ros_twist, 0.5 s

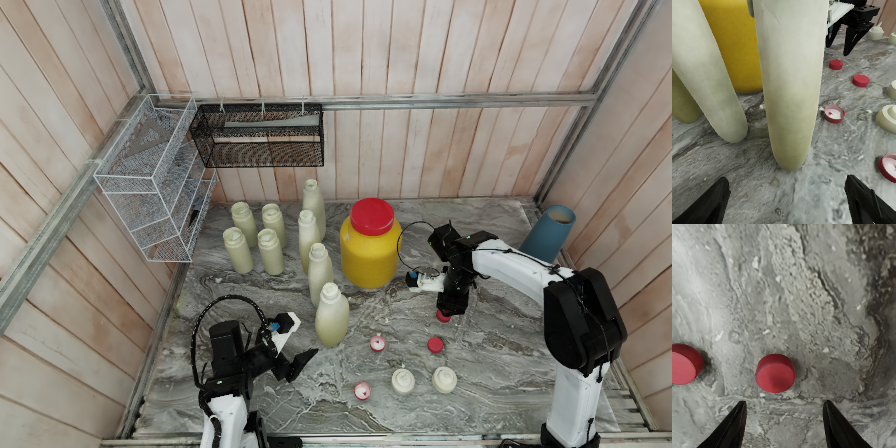R 340 -142 56, 3 1 -100, 97 -25 3, 56. L 218 216 107, 61 -70 -37, -76 -65 -2, 84. Camera -139 101 911, 66 4 -75, 3 -100 -3

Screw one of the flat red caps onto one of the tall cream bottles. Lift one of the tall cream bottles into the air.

right_twist: {linear: {x: -0.001, y: 0.000, z: 0.000}, angular: {x: 0.00, y: 0.00, z: 0.01}}
right_gripper: {position: 0.056}
left_twist: {linear: {x: 0.000, y: -0.001, z: 0.001}, angular: {x: 0.00, y: 0.00, z: 0.00}}
left_gripper: {position: 0.083}
